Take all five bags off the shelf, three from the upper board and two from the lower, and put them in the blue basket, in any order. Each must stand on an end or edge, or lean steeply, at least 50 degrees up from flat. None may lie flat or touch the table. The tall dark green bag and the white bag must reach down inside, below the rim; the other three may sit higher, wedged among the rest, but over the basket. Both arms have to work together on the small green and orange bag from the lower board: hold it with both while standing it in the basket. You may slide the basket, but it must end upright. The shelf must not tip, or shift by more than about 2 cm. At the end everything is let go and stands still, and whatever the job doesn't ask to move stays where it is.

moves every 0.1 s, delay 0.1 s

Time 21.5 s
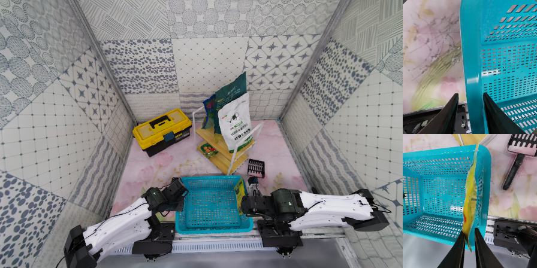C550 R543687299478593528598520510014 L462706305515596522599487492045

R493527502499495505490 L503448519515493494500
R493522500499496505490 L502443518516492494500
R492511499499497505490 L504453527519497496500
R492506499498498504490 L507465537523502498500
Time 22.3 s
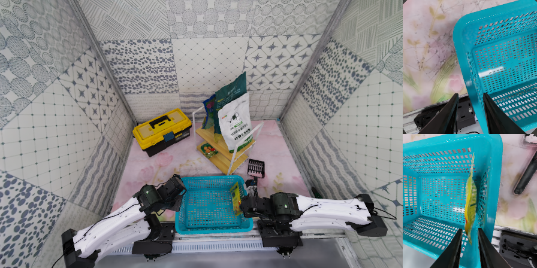C550 R541695300471591529596526513026 L462694307516595528595493470045

R501500496497499499500 L522472563534515499500
R502496495497499499500 L522470564534515499500
R506486492497499499500 L523468565534515499507
R509476489497499499500 L523466565534515499507
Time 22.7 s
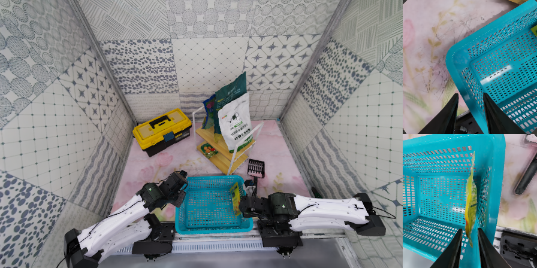C550 R541695300472592529596525514026 L465694316520591537586502449048

R506472489500496499500 L523466565535515499508
R505475491504493499500 L523465564535515498500
R501484495509490498500 L523463563534515498506
R497488498513487498500 L524461563534515497500
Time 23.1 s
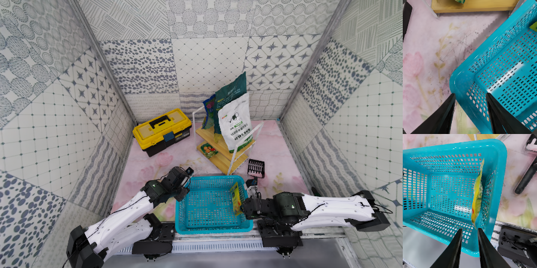C550 R540686297466589530593528522026 L469695326523586545572516432057

R492488501516485499506 L524459563535515497506
R487486502518483500506 L523459562535515497500
R483484503519483502513 L522459562535515498506
R480483502519482503510 L522458562535515498500
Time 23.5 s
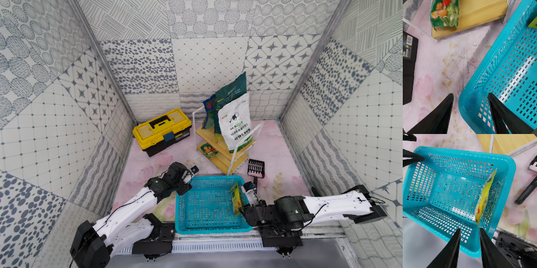C550 R537683296460584537588524542035 L473694335530581551554530421064

R479483501519482503515 L522458561535515497506
R479484500520482503510 L521457560535515497500
R479484499520482503515 L520457559535515497505
R480486498521482503510 L519457559536515498500
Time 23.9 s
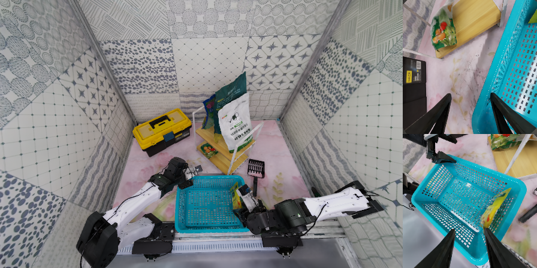C550 R530678295448574543576518562054 L477695343540575553533542416071

R480486498521483503515 L518458559536515498506
R479485496521482503511 L517458559536514498500
R478484495521483503515 L516459558537514498505
R478483494521482503510 L516459558537514498500
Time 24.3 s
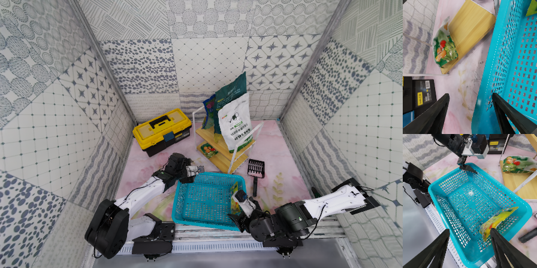C550 R525674293437562546563508577074 L481696351550569552511555417078

R478483492521482503513 L515459558538514498500
R479483491521482503509 L514460557538513498500
R478482489522482503505 L514459558539513498500
R478481488522482503500 L512461559539512498500
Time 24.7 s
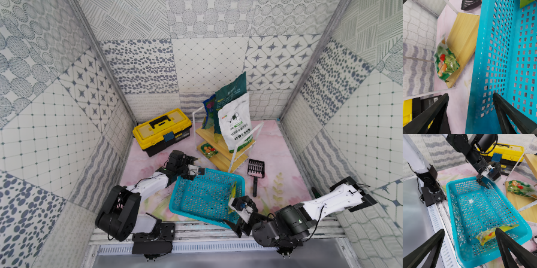C550 R519670290426551545548493587087 L486699357561562549492567426079

R478480487522482504500 L511464558539512499500
R478479486521482504500 L509469557539511500500
R484484490515487503500 L503468550533505499500
R484485489514488504500 L503467549532504499500
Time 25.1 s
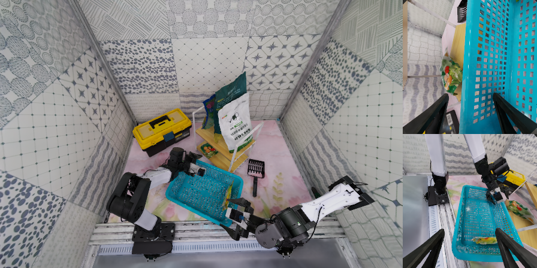C550 R514665287418540542534476591087 L490702363571555545477578442080

R485487488513488503500 L503463549532503498500
R486488488513487503500 L504465550531503498500
R489490490509490503500 L501465547528499498500
R491493491505492502500 L500466545526497498500
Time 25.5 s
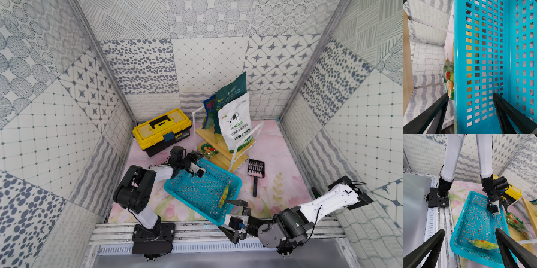C550 R512662285414532540528465589087 L492703366576550542469584455080

R493496492501494501500 L499465545526497497500
R494498493499495501500 L499467546525497497500
R495499493499495501500 L499468546525497497500
R495499493498495501500 L499469545525497498500
